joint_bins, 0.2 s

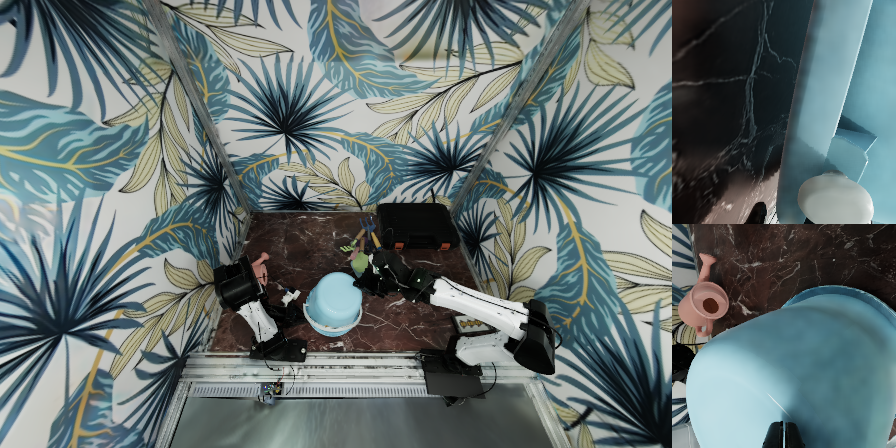R joints 59 78 61 -28 -7 71, 187 38 203, 24 67 -71, -8 -71 -70, 3. L joints 33 104 23 -58 51 51, 106 219 38, 1 -91 -41, 11 -41 90, 17. Camera -133 90 914, 64 4 -77, 6 -100 0

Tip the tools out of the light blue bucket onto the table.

127 121 131 118 127 127 10 128 128 128 128 128 129 43
